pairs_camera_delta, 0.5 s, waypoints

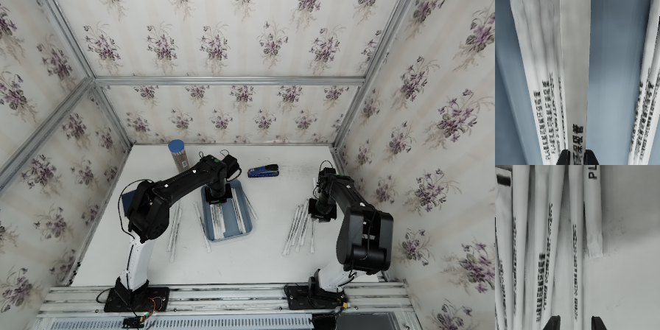R 278 218 869, -2 66 75, 97 19 -14, 19. L -115 161 900, -2 64 77, 98 -15 15, 8. Camera 861, 1 -65 -76

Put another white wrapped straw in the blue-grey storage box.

R: position x=+1 y=-2 z=-1 rotation rx=+0.8 ry=-0.1 rz=-0.5 grip=+1 | L: position x=+2 y=+2 z=+0 rotation rx=-0.7 ry=-0.1 rz=+0.0 grip=-1
